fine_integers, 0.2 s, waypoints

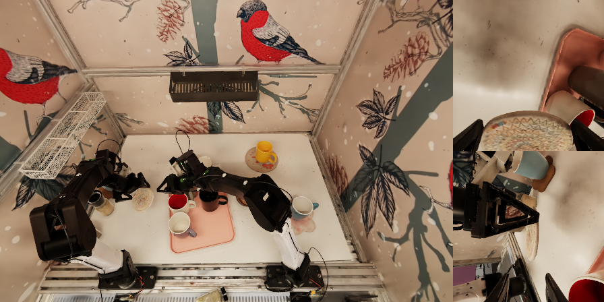R 278 197 158, -10 89 -44, 35 -39 -86, 37. L 295 311 117, 16 -35 -92, 36 -85 38, 89. Camera -127 -65 877, 65 1 -76, -1 -100 -1
27766,19698,15835,-19867,-4214,-1200,3700,29485,31086,11682,26976,5577,1224,8944

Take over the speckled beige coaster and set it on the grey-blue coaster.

27896,19898,16720,-19599,-4315,-1440,3684,29445,30427,13035,25508,7362,1506,8656
